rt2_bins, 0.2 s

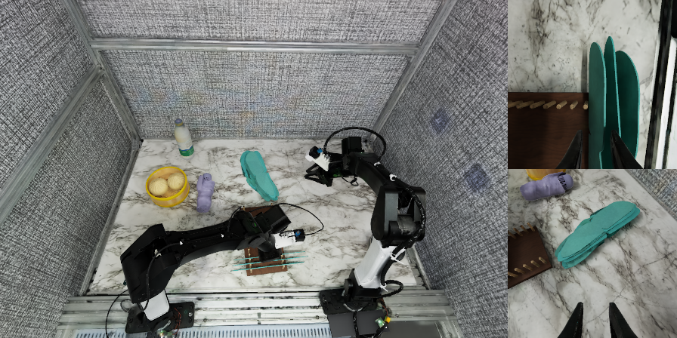R 419 -227 142, 35 70 -63, 89 -45 -1, 25. L 153 -69 89, 3 -43 -90, -100 -5 -1, 25. Camera -123 50 896, 61 -7 -79, -8 -100 3

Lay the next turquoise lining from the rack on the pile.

0 128 128 128 128 128 128 183 130 128 118 128 128 128 185
